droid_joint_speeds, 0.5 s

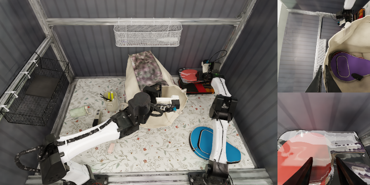R joints -15 156 143 -27 -13 -10, 686 -442 78, 79 3 -62, 3 -100 -1, 59. L joints -60 83 71 12 -31 84, 305 -48 384, 87 -49 0, -6 -11 -99, 7. Camera -137 53 865, 64 -2 -77, -2 -100 0

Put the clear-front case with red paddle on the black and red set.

[0.00, -0.01, -0.03, 0.03, -0.01, 0.01, 0.37, 0.00, 0.00, 0.00, 0.00, 0.00, 0.00, 1.00]
